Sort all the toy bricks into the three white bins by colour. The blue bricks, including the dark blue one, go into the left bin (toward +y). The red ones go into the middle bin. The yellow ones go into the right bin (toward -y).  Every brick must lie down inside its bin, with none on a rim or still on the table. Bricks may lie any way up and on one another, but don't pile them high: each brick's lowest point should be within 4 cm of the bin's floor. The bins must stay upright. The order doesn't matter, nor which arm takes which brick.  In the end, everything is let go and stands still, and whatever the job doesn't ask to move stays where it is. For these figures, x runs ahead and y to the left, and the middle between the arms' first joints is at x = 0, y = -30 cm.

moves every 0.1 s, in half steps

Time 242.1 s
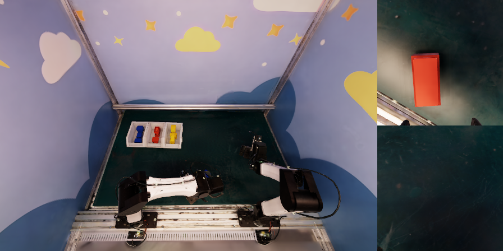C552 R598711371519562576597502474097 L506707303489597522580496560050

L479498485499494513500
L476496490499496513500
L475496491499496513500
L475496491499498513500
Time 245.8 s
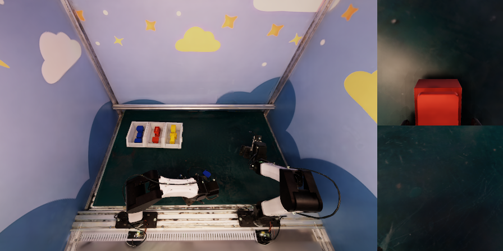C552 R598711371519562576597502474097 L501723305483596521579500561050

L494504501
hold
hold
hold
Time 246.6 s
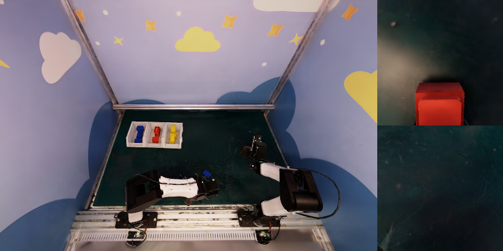C552 R598711371519562576597502474097 L501723305483596521579501561031

L500498500500500500470
L494468506500504500490
L490436513500506500490
L476412535498512499490
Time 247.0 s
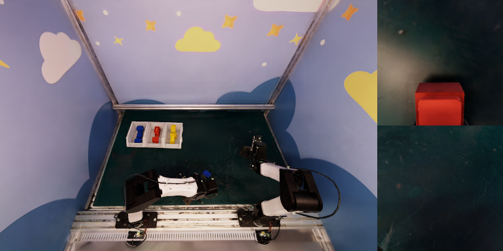C552 R598711371519562576597502474097 L499721306481596521580503560031

L472394553500518496490
L462408564500522496490
L456426562498524499490
L455444561497526501490
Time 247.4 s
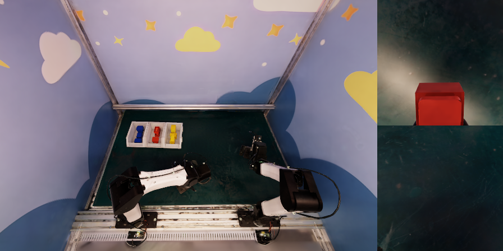C552 R598711371519562576597502474097 L492709317484597521583502556031

L458452563498528499490
L462454568500528496490
L465456568501530494490
L465460570501530494490
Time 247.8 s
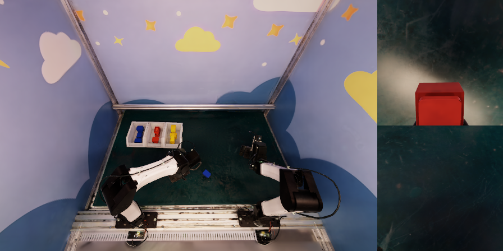C552 R598711371519562576597502474097 L482705327484597520587505548031

L471462574503530492490
L476462577504530490490
L479460579505530489490
L481460580506530487490
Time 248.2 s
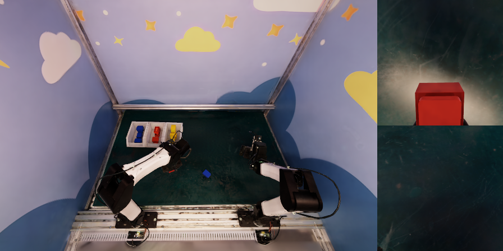C552 R598711371519562576597502474097 L473703338484597519591507540031

L480462582506530487490
L479464583505530489490
L480468584505530489490
L479472586504530490490
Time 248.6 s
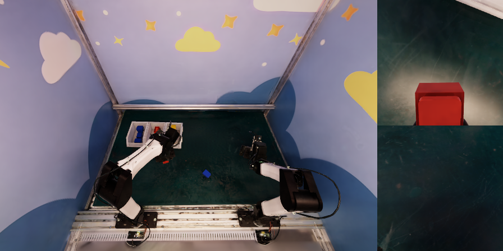C552 R598711371519562576597502474097 L465699349488597520595505532031

L479472586504530490490
L478470588506530490490
L476470587506528490490
L475472586507528493490
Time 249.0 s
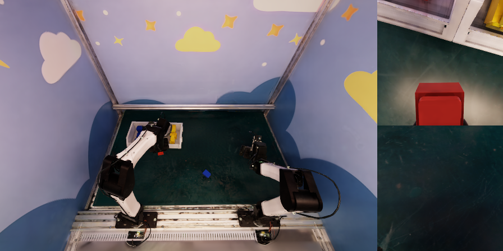C552 R598711371519562576597502474097 L457697362491598520597504523031

L475474586507528493490
L473478585507528493490
L472482586507528493490
L474488587507528493490
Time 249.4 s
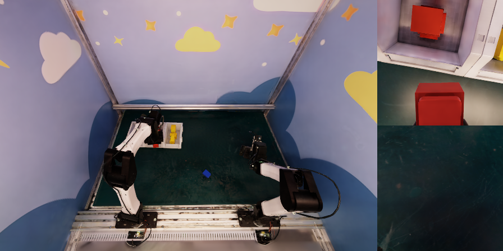C552 R598711371519562576597502474097 L449696374494598520599504513031

L475494588507528493490
L479508586507528493490
L481518583510526492490
L493532571510522492490
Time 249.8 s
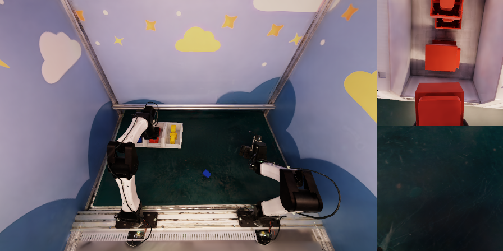C552 R598711371519562576597502474097 L442701384496598518600504504031

L503534563511518493490
L512526560514516492490
L515506554517512492490
L513500551519508493490
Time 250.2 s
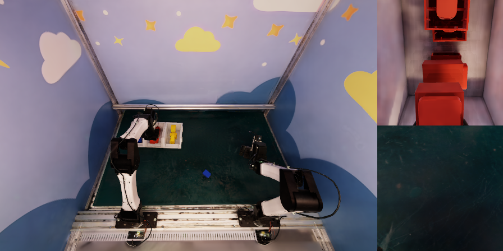C552 R598711371519562576597502474097 L442709387497599516600503497031

L512498548519504493490
L513504543517502492490
L513508539514502492490
L512512533511502493490
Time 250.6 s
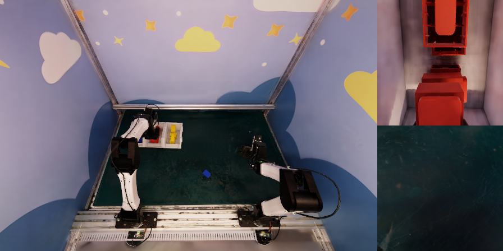C552 R598711371519562576597502474097 L442710390498598519600503497031

L511512531511502493490
L513514529511502493490
L513514529511502493490
L511508528511502493490
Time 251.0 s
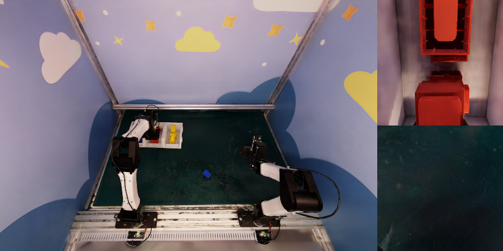C552 R598711371519562576597502474097 L442713390498598520600503496031

L512502526510502492490
L513496525510502492490
L511496524509502494490
L511494524509502494490
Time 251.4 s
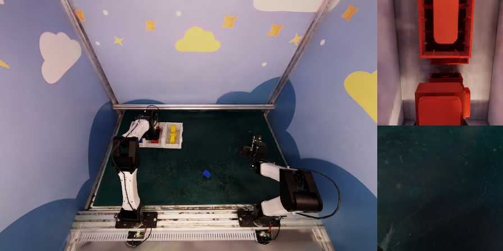C552 R598711371519562576597502474097 L442714391498598520600503496031

L513494525510502495490
L512494522509502494490
L510492518508500495490
L506492513505500496490
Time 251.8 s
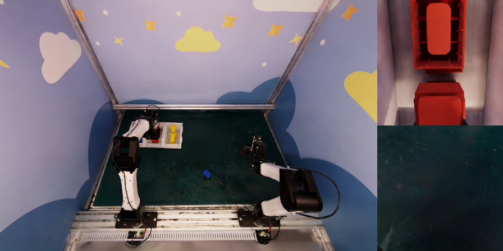C552 R598711371519562576597502474097 L443714392500597522600501496031

L504492509
L501492506
L501496503
hold
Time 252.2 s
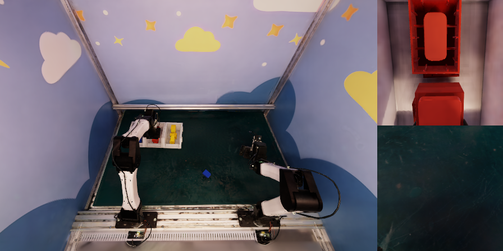C552 R598711371519562576597502474097 L443714393501597524600500496031

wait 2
L500496500502500501514
L500494500502500501509
L498468492502500501508
L498442485
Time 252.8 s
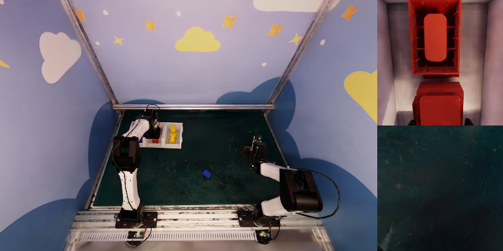C552 R598711371519562576597502474097 L443713393501597523600500496040

L505404470500496500500
L511368455500494500500
L532374442498488499500
L545398432497482498500
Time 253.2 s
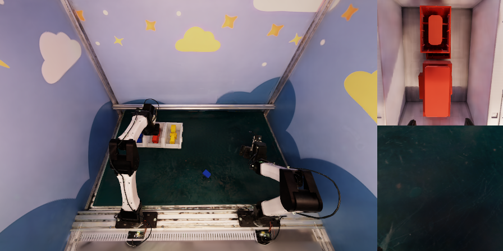C552 R598711371519562576597502474097 L445699391502597525600498499040

L563444422490478496500
L569476420486476496500
L563494422485472498500
L559502424487470499500
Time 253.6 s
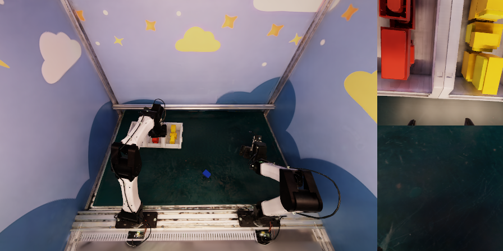C552 R598711371519562576597502474097 L458695382503598521600495507039

L559502428488470500500
L560500431491468499500
L557500435493468500500
L556500433493468500500
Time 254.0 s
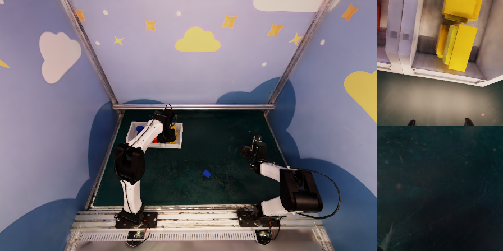C552 R598711371519562576597502474097 L471697374503599516598494518039

L555500435492468502500
L555502435492468502500
L553504434492468502500
L552506431491468504500
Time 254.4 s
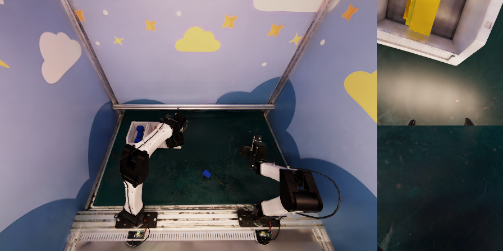C552 R598711371519562576597502474097 L484698366504599514595492529039

L550510432491468504500
L551510433490466505500
L550514435488466504500
L549518436487466506500
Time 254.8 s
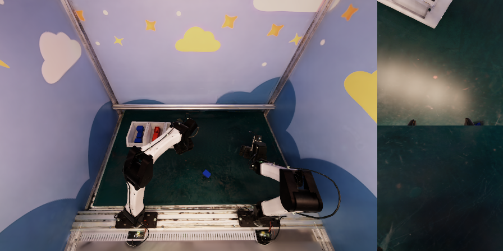C552 R598711371519562576597502474097 L496699358504599512591492541039

L552522440487468506500
L553524441487468506500
L553522441486468508500
L554520440486468508500
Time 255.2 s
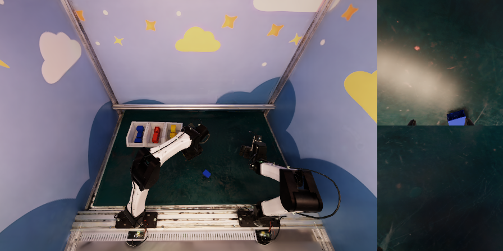C552 R598711371519562576597502474097 L507701350503600509585493551039

L554520440486468508500
L552522436486468508500
L547522440486470508500
L537520445486472508500
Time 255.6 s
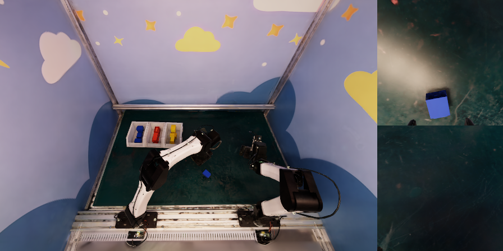C552 R598711371519562576597502474097 L520703344504600506579493561039

L527518453487476509500
L509514463489482510500
L502512466489484510500
L499512468489486510500
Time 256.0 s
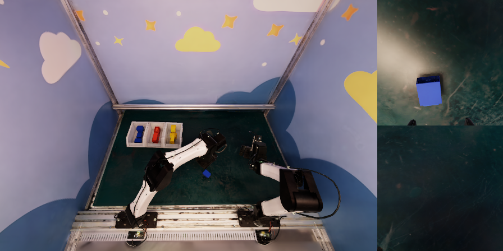C552 R598711371519562576597502474097 L525704340505600505574494567039

L501514468491488511500
L501514468490490513500
L499514468490492513500
L496514472491492511500
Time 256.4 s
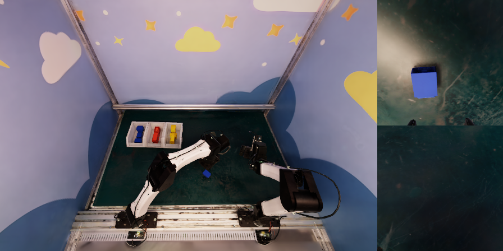C552 R598711371519562576597502474097 L529705338504600504571494570039

L492514471491492511500
L495514471491494511500
L493512474491496511500
L488512478491496511500
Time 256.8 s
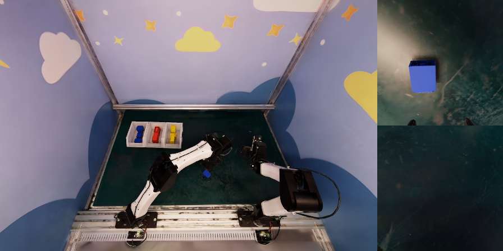C552 R598711371519562576597502474097 L531705337505600503569495572039

L481510481491496511500
L478510482493498512500
L481510481493498512500
L480510483493498512500
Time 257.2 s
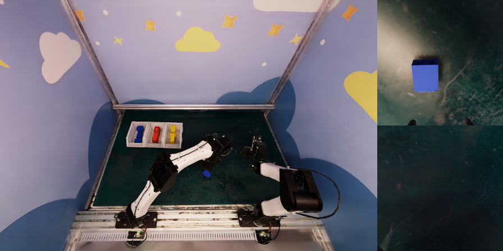C552 R598711371519562576597502474097 L530705336503600502569497573039

L483510485494500510500
L489506488496500507500
L493504493
L496502495
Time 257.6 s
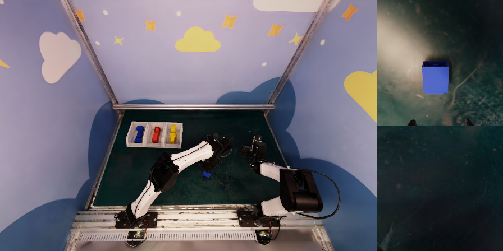C552 R598711371519562576597502474097 L528706335500600500569500573039

hold
hold
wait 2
L496524500500502500514
L494546499500504500514
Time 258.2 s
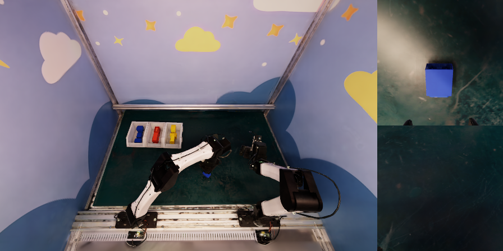C552 R598711371519562576597502474097 L527709334498600498568503573049

L497538501501504498507
L509532508504504493500
L516526512506504490500
L513528510505504492500
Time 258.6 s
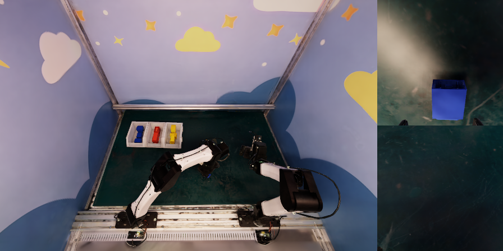C552 R598711371519562576597502474097 L526716333496600497568504573053

L513526510504504493500
L514520511504504493500
L513520510504504493500
L507522507502504497500
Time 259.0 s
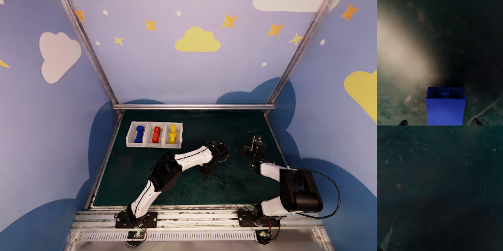C552 R598711371519562576597502474097 L526719333498600499569502573053

L506524506
L507522507
L506526506
L506522506
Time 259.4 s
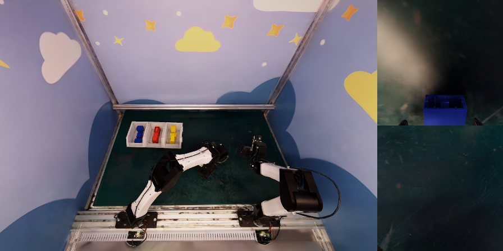C552 R598711371519562576597502474097 L527722334499600499569502573053

L506516506
L506510506
L504508505
L502508504
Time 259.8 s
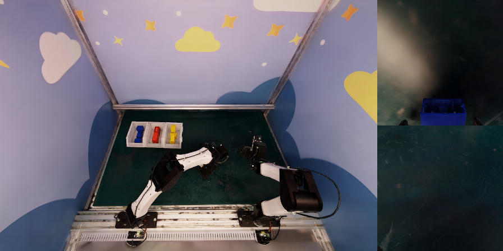C552 R598711371519562576597502474097 L527723334499600499569501573053

L502508504
L502506504
L501504503
hold
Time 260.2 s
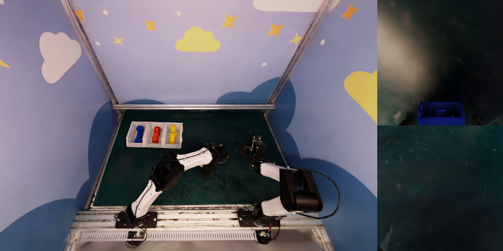C552 R598711371519562576597502474097 L527724334499600499570501572053

hold
hold
hold
L500500500500500500460
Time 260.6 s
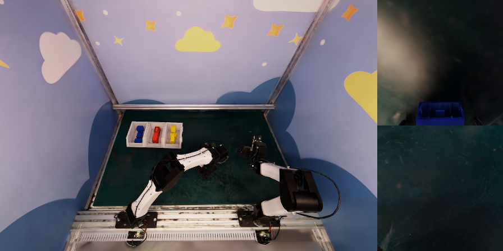C552 R598711371519562576597502474097 L527724334499600499570501571043

L500500500500500500460
L501498498500500500466
L500498500500500500470
L500500500500500500470
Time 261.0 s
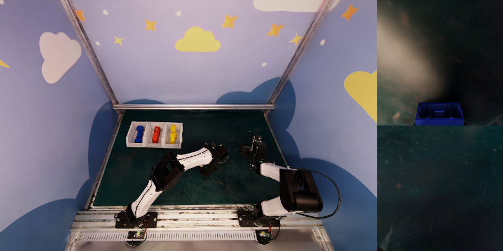C552 R598711371519562576597502474097 L527724334499600499570501571030

L500500500500500500470
L493468503500502500490
L486438508503506499490
L465416518503512499490
L450394530507516497490
L436390542509518494490
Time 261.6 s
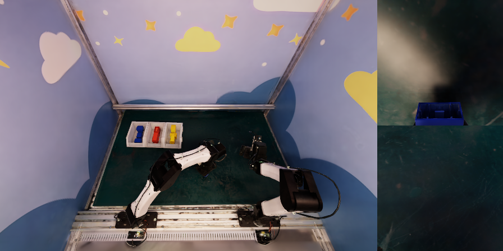C552 R598711371519562576597502474097 L522718335497600498574504567030

L428398547511518493490
L422422541509520496490
L418444536507520500490
L417454538506522501490
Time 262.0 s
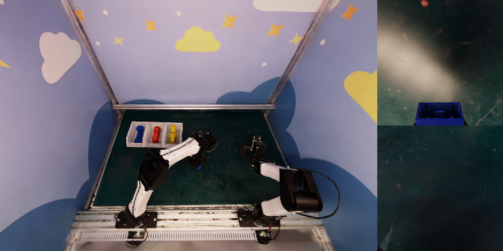C552 R598711371519562576597502474097 L511709342499600500579501562030

L418456541509522501490
L419454543511522497490
L419454543513522499490
L422456546514522497490
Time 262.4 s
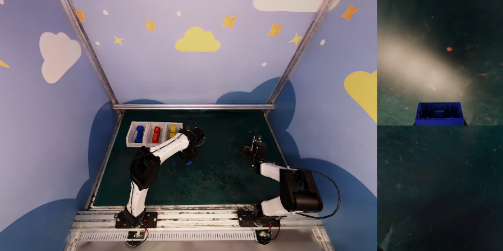C552 R598711371519562576597502474097 L497706348498600500583501555030

L424458547514524497490
L424460547514524497490
L424460549515524498490
L424460549515524498490
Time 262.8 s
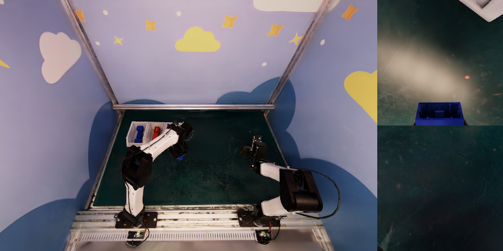C552 R598711371519562576597502474097 L485704354499600501588500548030

L423460548514524500490
L421460547514524500490
L421460547514524500490
L422458546514524500490
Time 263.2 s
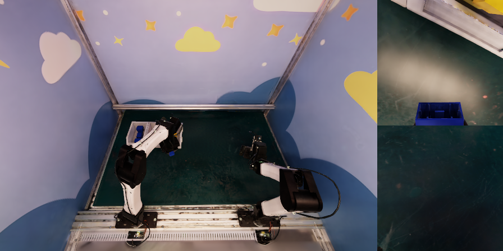C552 R598711371519562576597502474097 L472703360500600502591500540030

L422456546516524501490
L424454547516524501490
L424450549517524499490
L424446554519524500490
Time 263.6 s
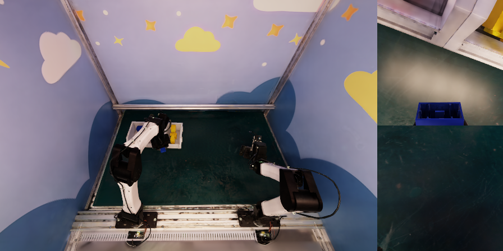C552 R598711371519562576597502474097 L459701366500600503595499532031

L426448555517524499490
L427454553516524501490
L426460550513524501490
L427470549511524502490
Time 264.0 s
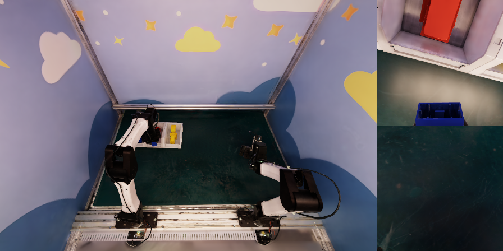C552 R598711371519562576597502474097 L446696373500600509597498524031

L425476548508524503490
L425478548508524503490
L425478548509524501490
L425480548509524501490
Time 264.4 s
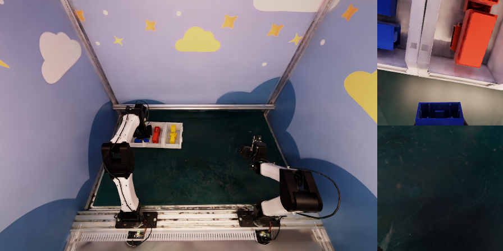C552 R598711371519562576597502474097 L434695379500599510599499515031

L425484548509524501490
L425492548510524504490
L426500546510522504490
L432514545511522502490
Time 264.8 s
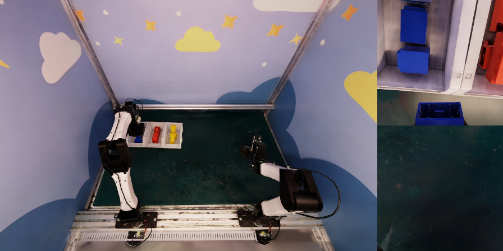C552 R598711371519562576597502474097 L421696385500599511600499506031

L436524545511522502490
L453538541511520502490
L468538539513516501490
L482534536515512502490
